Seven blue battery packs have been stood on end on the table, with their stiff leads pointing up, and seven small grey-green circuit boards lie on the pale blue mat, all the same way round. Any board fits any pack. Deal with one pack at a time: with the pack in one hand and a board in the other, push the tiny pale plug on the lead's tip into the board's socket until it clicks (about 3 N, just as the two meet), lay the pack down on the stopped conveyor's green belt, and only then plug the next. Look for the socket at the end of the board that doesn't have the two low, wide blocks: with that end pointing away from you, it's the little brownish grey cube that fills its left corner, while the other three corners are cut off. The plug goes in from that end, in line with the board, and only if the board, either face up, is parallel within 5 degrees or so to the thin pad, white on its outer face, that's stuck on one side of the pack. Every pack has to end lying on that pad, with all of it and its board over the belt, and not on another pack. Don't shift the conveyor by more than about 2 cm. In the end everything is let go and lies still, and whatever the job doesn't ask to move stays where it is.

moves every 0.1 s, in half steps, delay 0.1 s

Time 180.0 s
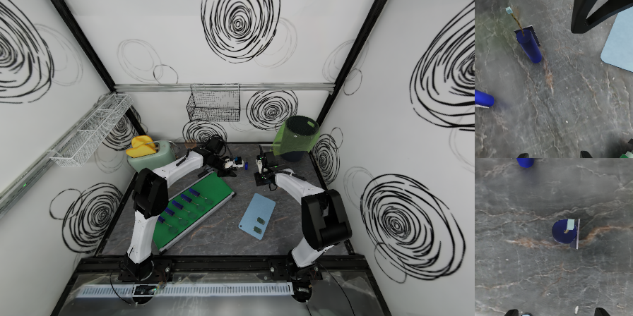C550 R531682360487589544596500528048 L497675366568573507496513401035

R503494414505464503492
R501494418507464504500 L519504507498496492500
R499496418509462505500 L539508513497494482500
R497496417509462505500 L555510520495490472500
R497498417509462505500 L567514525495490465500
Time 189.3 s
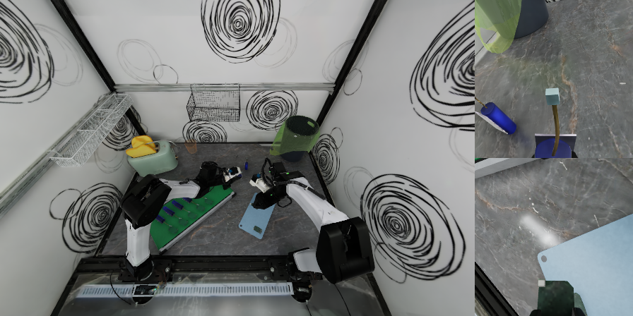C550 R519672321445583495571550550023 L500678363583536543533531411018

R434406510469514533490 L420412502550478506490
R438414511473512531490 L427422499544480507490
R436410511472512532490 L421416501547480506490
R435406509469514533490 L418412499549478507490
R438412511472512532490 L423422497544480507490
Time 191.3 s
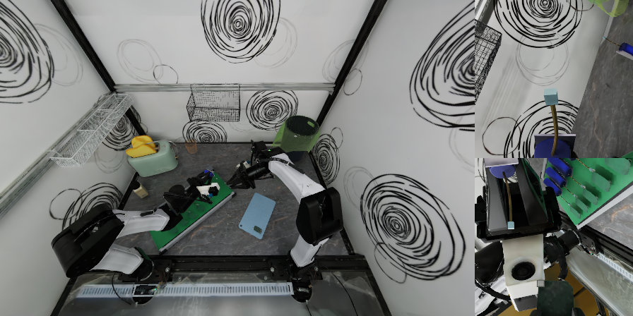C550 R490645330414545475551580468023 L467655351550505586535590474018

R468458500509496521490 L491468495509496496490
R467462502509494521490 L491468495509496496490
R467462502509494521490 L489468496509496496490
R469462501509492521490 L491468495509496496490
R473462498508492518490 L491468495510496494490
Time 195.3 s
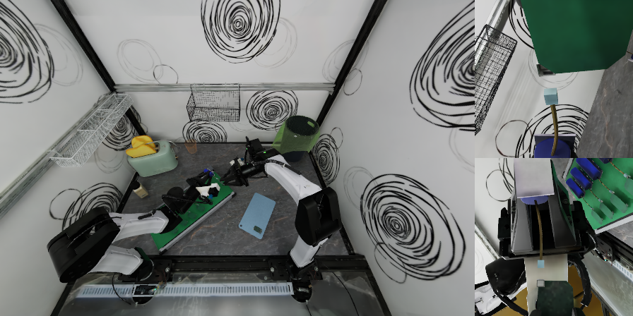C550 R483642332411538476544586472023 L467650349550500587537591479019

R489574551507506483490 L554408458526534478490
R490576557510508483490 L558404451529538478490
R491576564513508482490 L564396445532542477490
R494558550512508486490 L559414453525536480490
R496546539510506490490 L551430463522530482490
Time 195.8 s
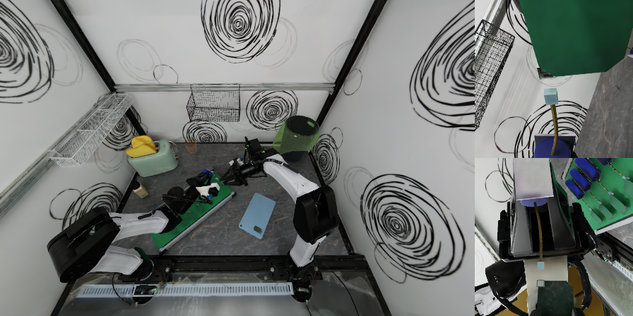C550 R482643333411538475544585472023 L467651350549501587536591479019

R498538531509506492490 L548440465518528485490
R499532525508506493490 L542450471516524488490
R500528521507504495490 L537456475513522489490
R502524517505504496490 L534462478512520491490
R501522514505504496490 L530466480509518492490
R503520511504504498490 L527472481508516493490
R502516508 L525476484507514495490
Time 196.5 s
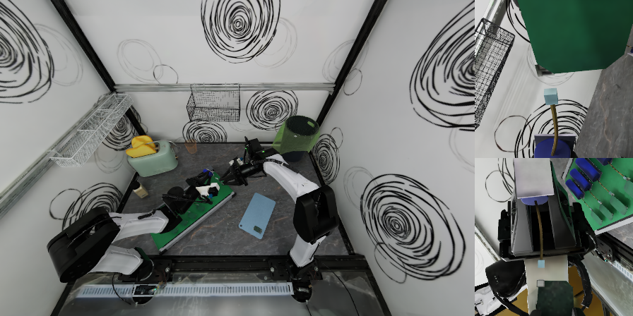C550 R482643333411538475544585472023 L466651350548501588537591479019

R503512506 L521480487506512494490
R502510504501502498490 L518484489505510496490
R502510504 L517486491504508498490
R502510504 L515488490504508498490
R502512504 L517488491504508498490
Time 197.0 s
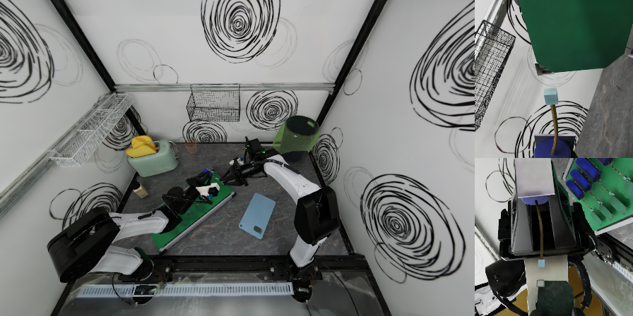C550 R483642333411538476544586472023 L467651350549501587537591479019

R502512504 L517488491504508498490
R502512504 L515488490504508498490
R501512505 L515488490504508498490
R501512505 L514488492504508498490
R501510505 L513488494504508498490
R501510505 L513488494504508498490
R500510507 L513488494502508497490
R499508506 L510488494502506497490
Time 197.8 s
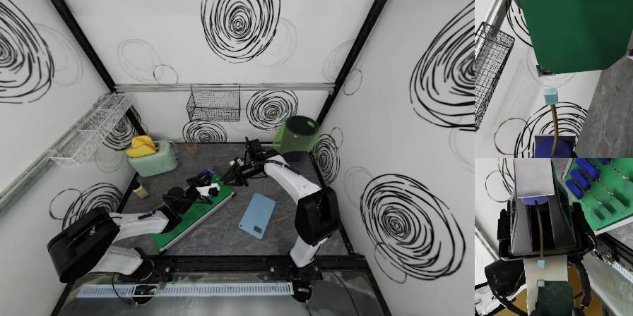C550 R483643332411538476544586472023 L467651349549501587536591479019

R499508506 L510488494502506497490
R499508506 L510488494502506497490
R499508506 L510488494502506497490
R499506506 L509488496504506498490
R499506506 L509488496502506497490
R499506506 L509488496504506498490
R499506506 L509488496504504498490
R499506506 L507488495504504498490
R499506506 L506488497504504498490
R499506506 L506488497504504498490
R497506505 L506488497504504498490
R501508503497500501490 L504488498
R502512501 L503488499504502498490
R500518504 L504480498506502494490
R498524508498500496490 L505472499507502492490
R495530516500502493490 L507464495510504490490
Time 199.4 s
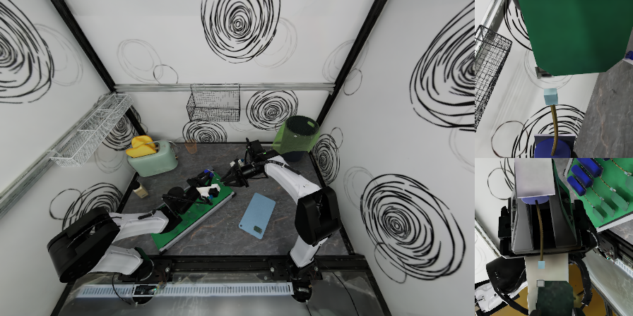C550 R483643332410536475542586471023 L468652349551501586536590477019

R492536521501504491490 L511456493511506488490
R492544530504504489490 L520444486515512486490
R490552538506506485490 L528430479520516481490
R489562551510510483490 L540412467526524478490
R487568562515512478490 L554392455534534473490
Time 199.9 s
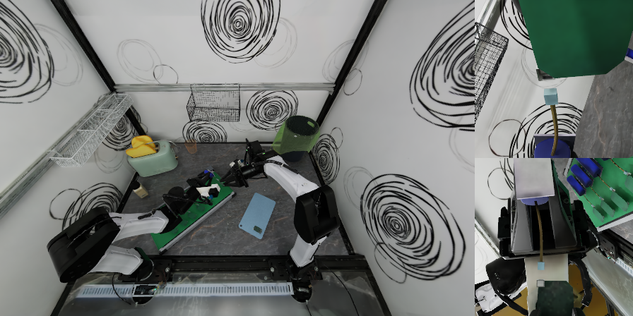C550 R483644332410535474542586469023 L468653349551503586535590476019

R486572568516514477490 L561380445538538471490
R488576574521514475490 L566370437540542470490
R489574572522514474490 L568370438541542468490
R490572570524514475490 L568368438541544468490
R491570568524514475490 L569366436541544468490
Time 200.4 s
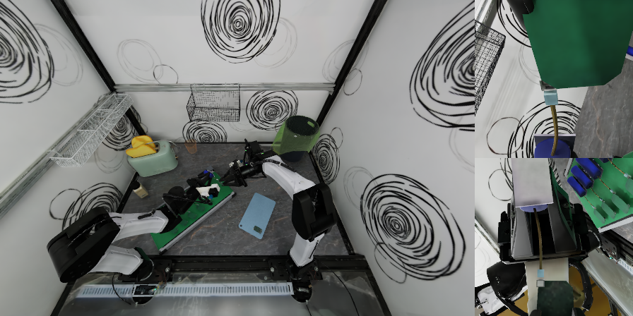C550 R482645334410534473541585467023 L467654349550504586535590475019

R493570568524514475490 L572366435541544468490
R493570568524516475490 L572366435541544468490
R493570568524516475490 L572366435542544467490
R493570568524514475490 L572366435542544467490
R493570568524514475490 L572364435542544467490
R493570568524514475490 L572364435542544467490
R493570568524514475490 L572364435544544468490
R493570568524514475490 L572364435544544468490
R493570568524514475490 L572364435544544468490
R493570568524514475490 L572364435544546468490
R500500500500500500490 L500500500500500500490
hold
L504496498
R501504503 L505496496
R500504504 L505496496
R500506504 L505496496
R500506504 L505496496
R500506504 L505496496
R500506504 L504496498
R500506504501502498515 L504496498
R500506504501502498515 L504496498
R500504504501500498514 L504494498
L477508517498486503490
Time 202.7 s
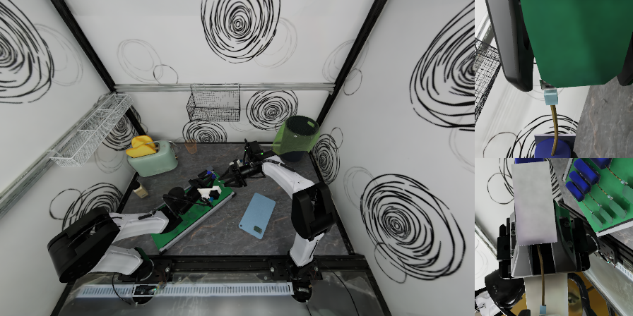C550 R482647335410535474542585468036 L471652347556502582534590474019

R500494493 L458520529494476506490
R501488491 L457524531492474507490
R513484505 L455526522488478514490
R527484520 L457528510481482521490
R538490534507496504500 L456530505473486531490
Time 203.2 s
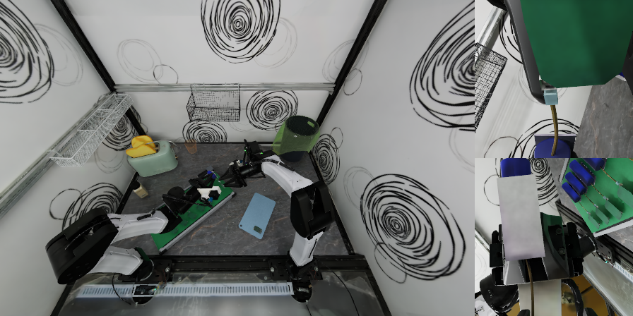C550 R482647336410536474543584468037 L471651347558503582534590473019

R550504541512496503500 L461538500467492541490
R552514537523490504500 L462558501460494549490
R553520535535486504500 L463584500455496555490
R552524537544484504500 L465604496449500556490
R552530537549484503500 L465610493448500558490
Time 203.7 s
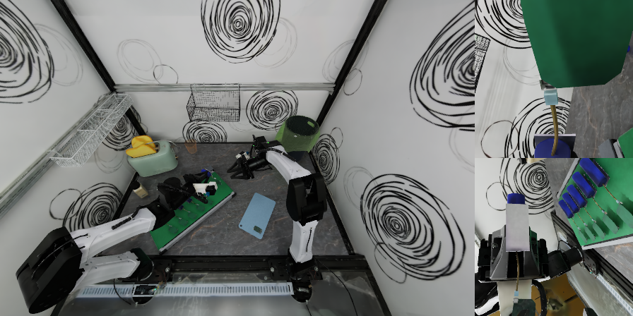C550 R491649347410538478542589482037 L465651348552524582519590462019

R551534539552484502505 L465604493451502557490
R550536541553484500505 L466602494452502555490
R551538543553484500500 L466606494451502557490
R550538545553484500500 L463606492451502557490
R550538545553484500500 L462598490451502557490
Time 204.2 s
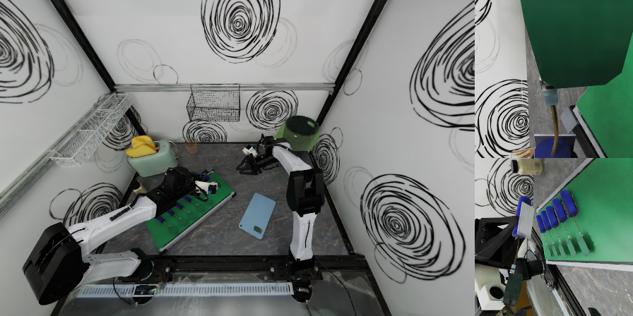C550 R500654355411543483541590511041 L461660349544553573496582443019

R549538547553484500500 L459590490454502556490
R549538547553484500500 L458584489454502556490
R549538547553484500500 L454582487453502558490
R548540549555484501500 L453578485453502558490
R547540550555484501500 L453576482453502561490
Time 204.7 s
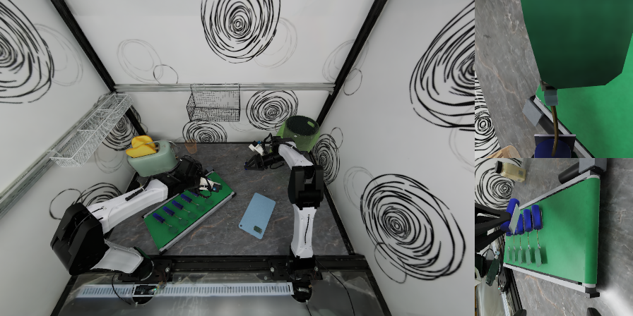C550 R511662366412547492538580545041 L460671352527579554473561425019

R546540552555484501505 L452572479453502561490
R548538553555484501505 L452568475451502562490
R546540552555484501500 L452562470451504562490
R543540553556486502500 L453556466450504563490
R536540550555486501500 L450552462448506562490
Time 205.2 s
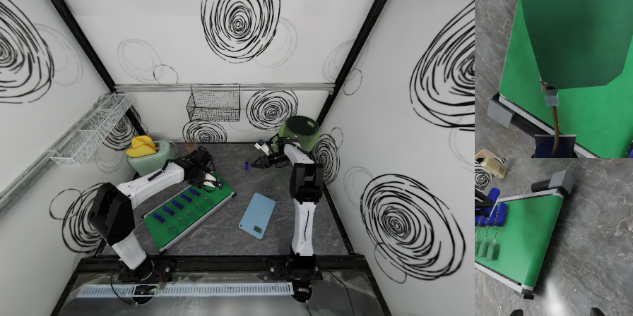C550 R520670377412547500533561572045 L457677356505593536461535415019

R529540549554486503500 L453548457447508564490
R517536547555484504500 L454544452457508551490
R509536544554486506500 L455540451467506541490
R504522530540490507500 L456530449475506532490
R495516525539490509500 L463524460481504526490
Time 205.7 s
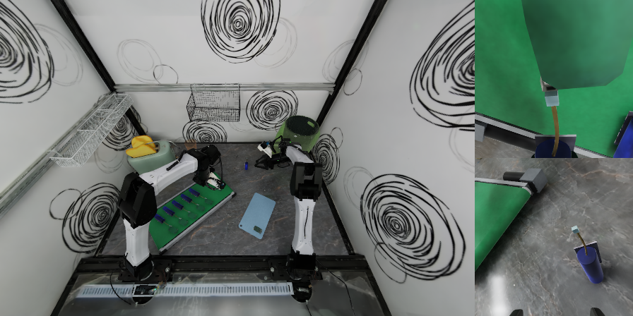C550 R525679386412547508526533591045 L455681356488597520455512411019

R490518517534490508500 L469524466483504522490
R488520514529492510500 L472524468483504522490
R484518512529492510500 L472524468484504521490
R483514509529492510500 L474524469484504521490
R483510506529490510500 L477520473486504517490
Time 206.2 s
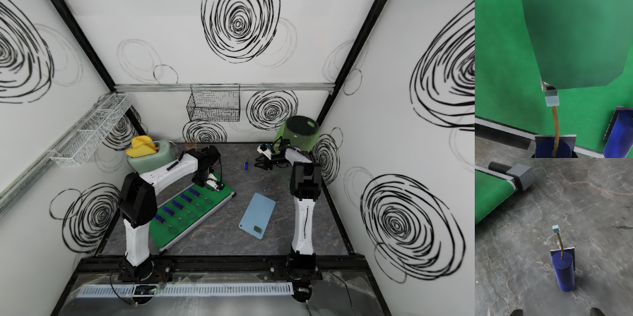C550 R525682390412545514522514596045 L454682355485597518455509411019

R480500502525490510500 L482516478488504514490
R477496503517492510500 L488508484492504509490
R473500498508494509500 L493504492497502505490
R474500497502494508500 L498500496
R477500491498496508500
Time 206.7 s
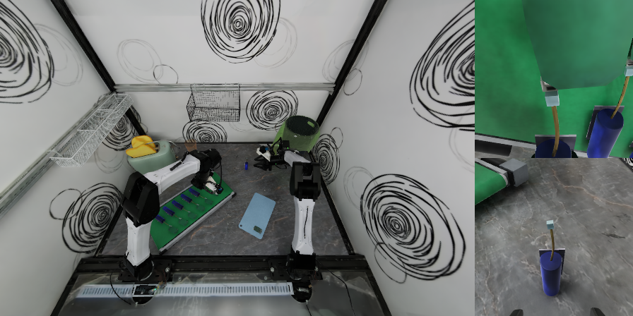C550 R524685392411543518519500598045 L451684351477597512453500412019

R483498490495496509500
R485500489495498509500
R486500488493498508500
R486500488492498509500
R487496490493498508500
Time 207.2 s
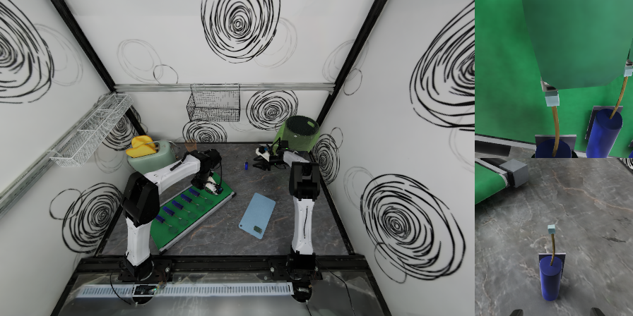C550 R523685392411542517519499598045 L451684351477597512453500412019

R491496492496498507500
R494498494
hold
hold
hold
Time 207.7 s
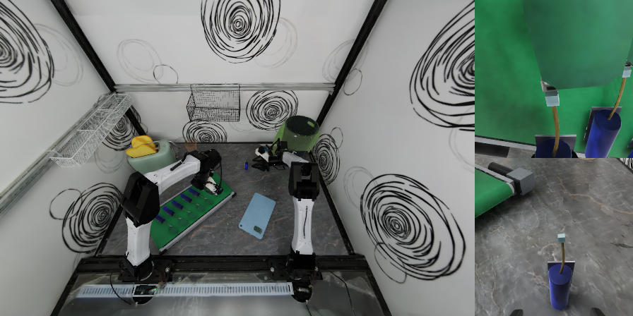C550 R521685391409539516518502598045 L451685351477597512453499412019

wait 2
L502514501
L501530503
L501536503
L503534506
L505530507
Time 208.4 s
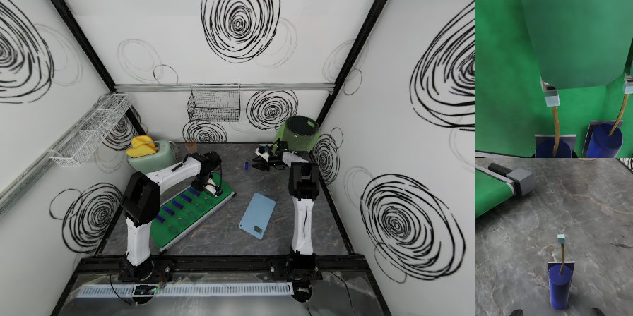C550 R521685391409539516518502598045 L450688350477597512453499412019

L503528506
L501520505500500500514
L501516505498500499512
L501514503498500499511
L501514503
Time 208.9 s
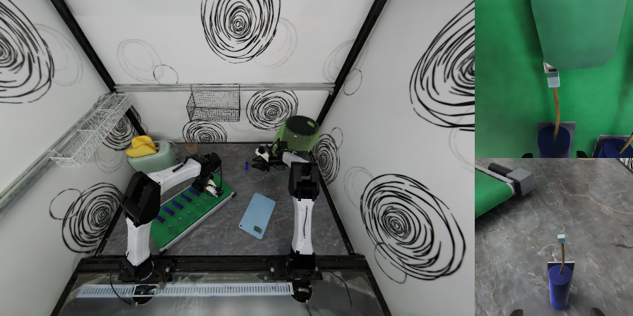C550 R521685391409539516518502598045 L451690351478597513453501412030

L500514500
L497512501
R487508506501498498500 L498482499
R474518513 L498450499
R474516513 L500448500
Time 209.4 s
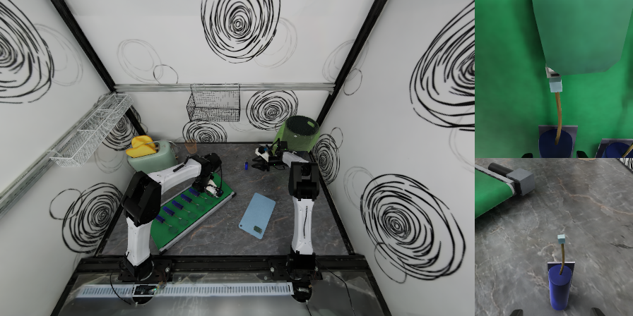C550 R521685391409539515517502598045 L451690351478597513452501412030

R471524514498498499500 L500430500
R478530515 L495428493
R481532517498500499500 L495420493
R488526514 L495436493
R488522514 L494444490
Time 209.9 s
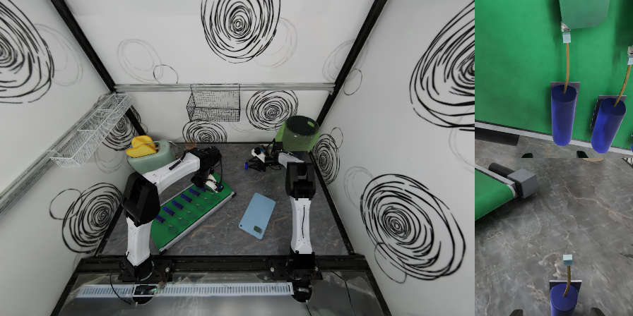C550 R516687392409538513515502599045 L452681353478597513452501412030

R490518513 L493448489
R490518513 L495442493
R490522510499500497500 L496446495
R491524508 L495454493
R493522508 L495462493
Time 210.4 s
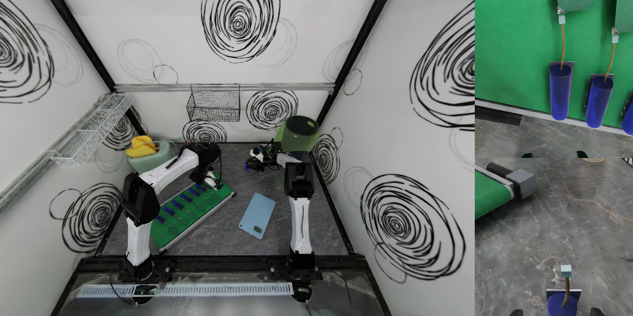C550 R514688392408538513515501599045 L452674352477597513452500412030

R495520509 L497464494
R496518511 L497464494
R494518510 L498462496
R494520510 L498466496
R495518509 L498472496
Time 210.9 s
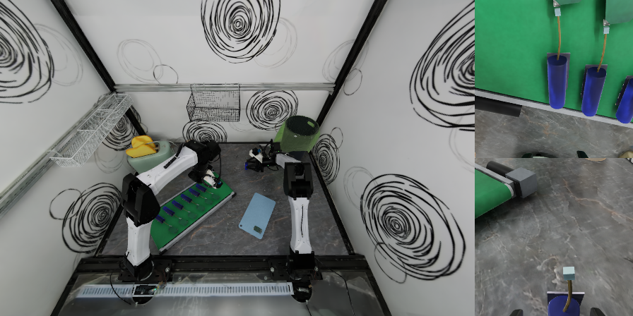C550 R513689393408538513514501599045 L451670352477597512452500412030

R497518510 L498480496
R499518509 L498482496
R499518509 L499482497
R499518509 L501486498
R500516507 L501490498
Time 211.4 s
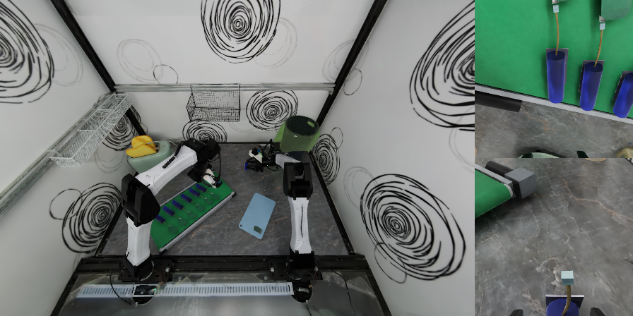C550 R513690393408538513514501599045 L451668352477597512452500412030

R500510504 L498492499
R500502504 L500494500
L500494500
L502494501
L502494501
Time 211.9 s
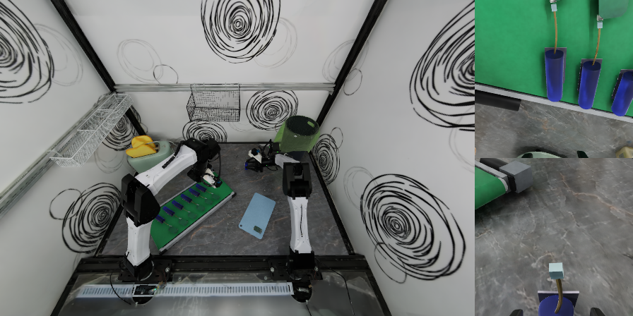C550 R513691394409539513515502599045 L451668351477597512452499412030

L502494501
hold
hold
hold
R501502498498500499460
R501500498500500500460
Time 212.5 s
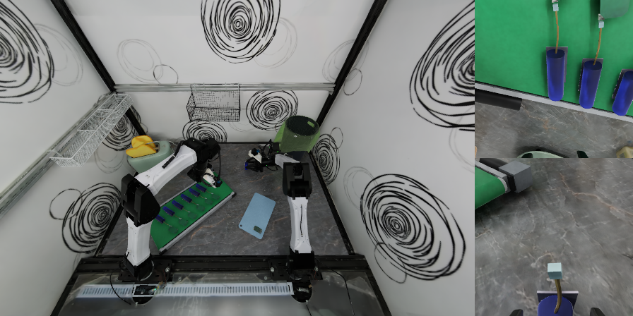C550 R513692394409539513515502599045 L451668352477597512452500412030

R501500498500500500475
R501500498500500500482
R501500498500500500482
R501500498500500500482
R499496497
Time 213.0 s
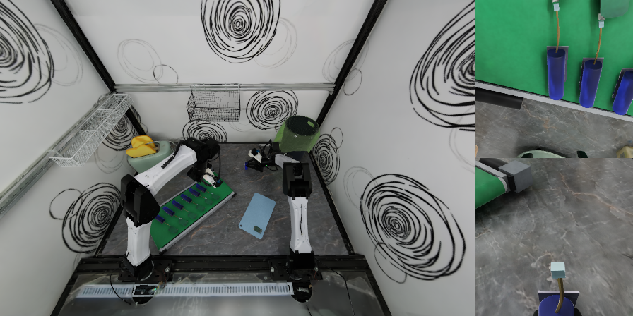C550 R513692394409539513515502599019 L451667352478597513452500412030

R499492497
R500486500500514500490
R500480500500530500490
R501474503498544499490
R497468517499552497490
R494462534504556498490
R495458541507560500490
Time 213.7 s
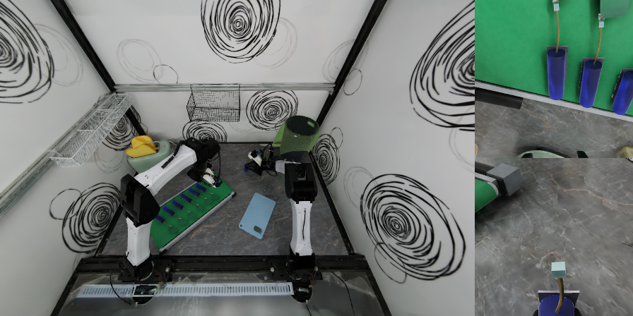C550 R512691391413540527532505595019 L451667351478597513452500412030

R496456544510562499490
R496456546510562499490
R498456547512564500490
R499458546512564500490
R504460541512564500490
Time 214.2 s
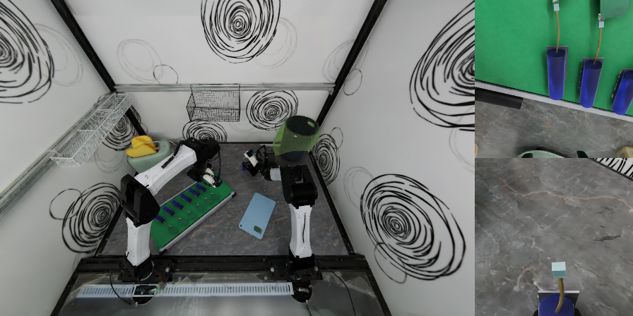C550 R508691394427544552560504580019 L451667351478597513452500412030

R507462541511564502490
R511464537511566502490
R514468531511566502490
R519470527511566502490
R521474524511566502490
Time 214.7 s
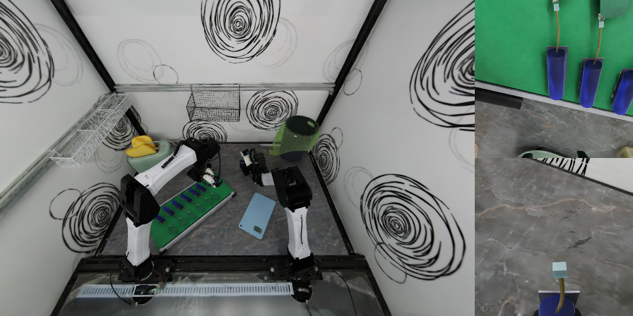C550 R505691398449544574583501556019 L451667351478597513452500412030

R527478520509566501490
R529482517508566502490
R533484514508562502490
R533488514508558502490
R530492515508542502490
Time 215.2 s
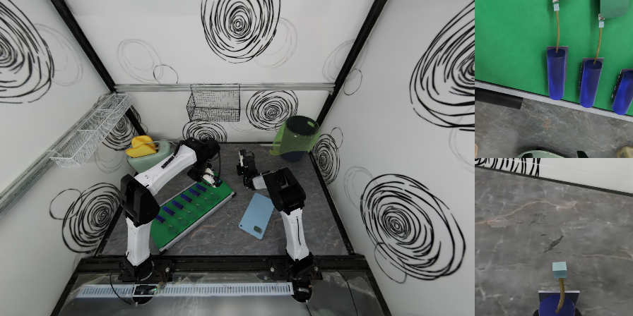C550 R505691399476544587596499527019 L451667351478597513452500412030

R528498516508530502490
R525502512506520501490
R522506510506514501490
R517510507504510500490
R515510506503508499490
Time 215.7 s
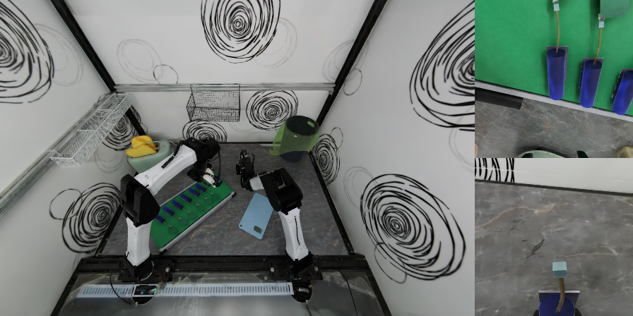C550 R506691400487541590599499515019 L451667351478597513452500412030

R513510505501508498490
R514510504501508498490
R514510504501506498490
R512510503499506497490
R512510503499506497490
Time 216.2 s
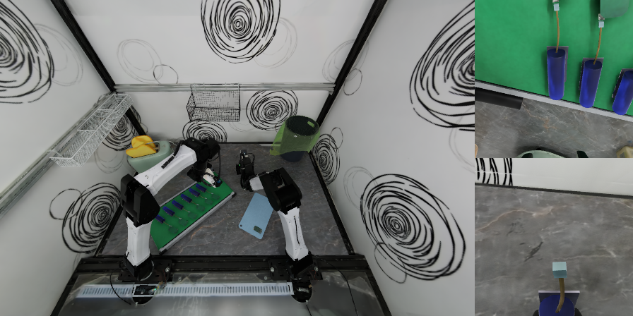C550 R507691401487540591599499514019 L451667351478597513452500412030

R513508501499506497490
R512508500
R510508499
R507508500
R504508498
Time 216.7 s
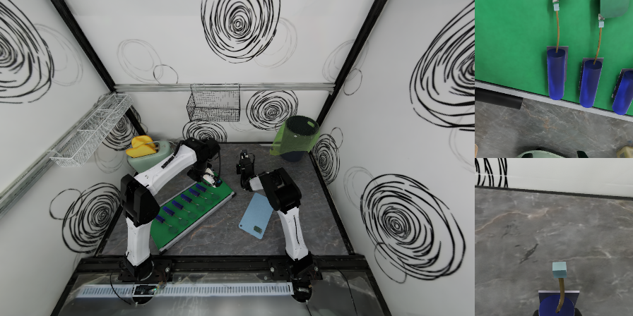C550 R507691401489539591599499512019 L451667351478597513452500412030

R502508497
R502508497
R502508497
R502508497
R502508497
R501508498
R501508498
R501508498
R499508497
R499506497
R499506497
R501506498
R501508498498500499533
R501506498498500499533
R501504498498500499526
R495466509510498506500
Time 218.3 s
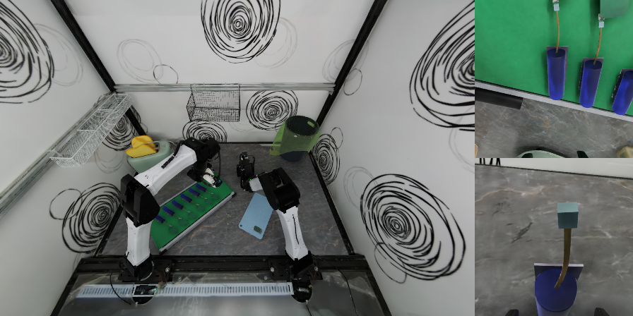C550 R509699399492547588599496511051 L451667351478597513452500412030

R489438519517498510500
R489438519520498509500
R490426497518498508500 L516504509506488490500
R494414474516498509500 L533508519514478480500
R500414447512500507500 L545510526518472473500
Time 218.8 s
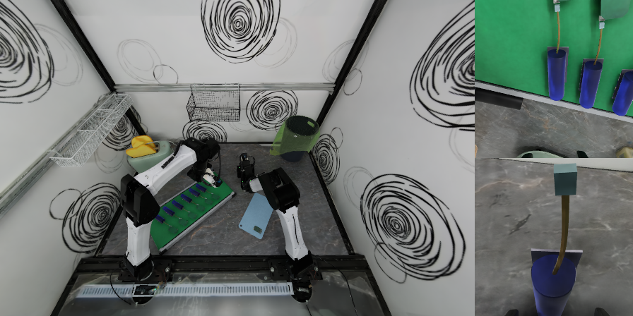C550 R509697398492546589599496511051 L452667352479597513454502411030

R501422434510500506500 L549510528519470472500
R499438430507500504500 L545508526518470473500
R504464424500492500500 L545506526518472473500
R511478421495484497500 L546504524519474474500
R514488416490478494500 L547504522520474473500
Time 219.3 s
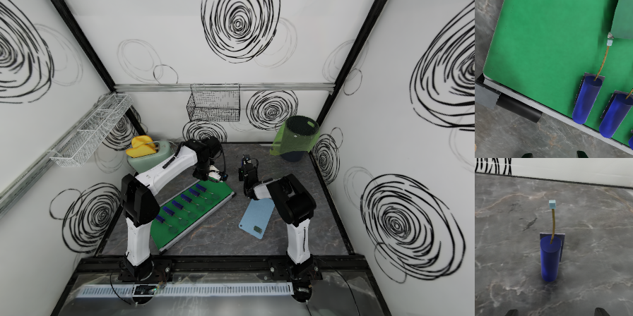C550 R511686386490543590599497513051 L457669356488598519468514406030

R503490439491478495500 L537500519516480477500
R501496438490476494486 L538498522516478477500
R502506428486472492486 L541498526518478476500
R512514408481470489492 L543500525519476474500
R509510432484476491500 L537500519516480477500
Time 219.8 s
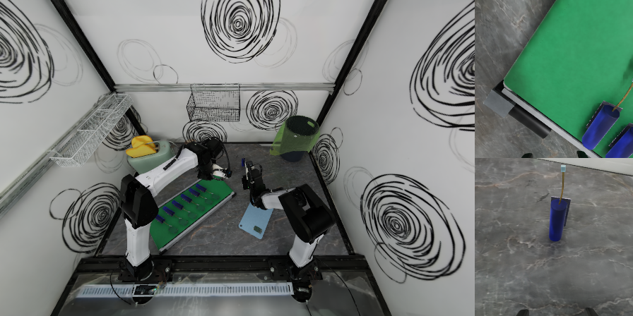C550 R514684370481548585597494525038 L463671359497597525484525404030

R508508433484474491500 L540496523518480476500
R509514424483472490500 L542494527519478474500
R515520405477468487500 L546496529520476473500
R510516427482474492500 L541494526517480478500
R508516426482474492500 L540494527518480476505
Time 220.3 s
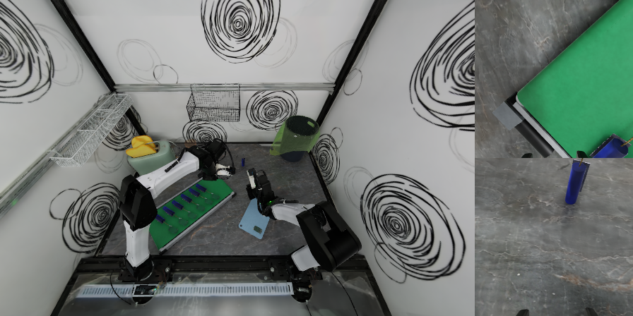C550 R517683356472556578592492539038 L469672361503594533498533405030

R511524416478472490500 L541494528519478474505
R517528399475468488500 L543496529520474473500
R511522421480474491500 L538492526518480476500
R509524420478472490500 L539488529521478475500
R511530409476470489500 L539488532521476475500
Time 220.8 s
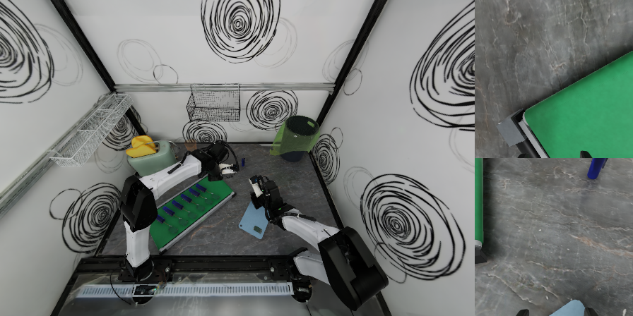C550 R520682343464562570585491552038 L474674364509592539513538408035

R517530394473468487500 L543490534522474474500
R512526415478474490500 L536488530520480477500
R511528412476474489500 L535492532520478477500
R516534403472472489500 L534494533521476475500
R520532389470468488500 L540494535524472475500
